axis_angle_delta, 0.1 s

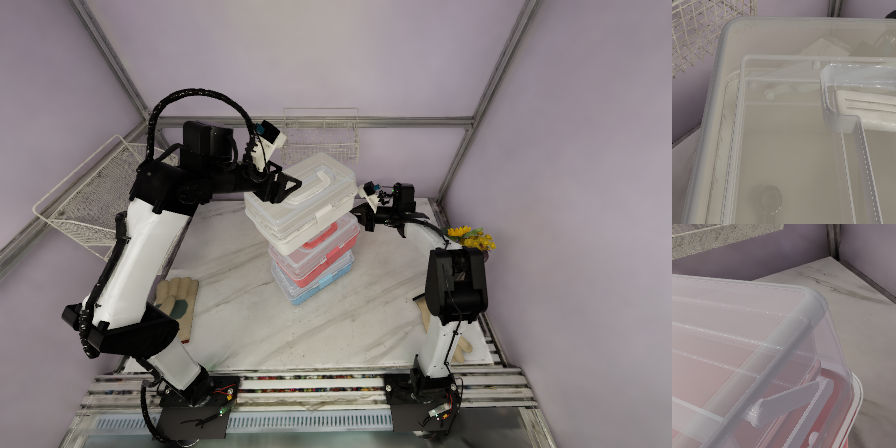R 462 -115 223, 23 95 -18, 95 -26 -17, 0. L 386 48 442, 61 -64 -47, -73 -69 0, 71. Camera -55 -61 801, 63 -1 -77, -1 -100 1

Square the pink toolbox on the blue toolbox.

right position: -0.4 0.2 0.5; rotation: 0.25 0.54 0.80 1.9
left position: 0.1 -0.1 -0.2; rotation: 0.59 0.77 0.24 0.3; gripper: 3.0
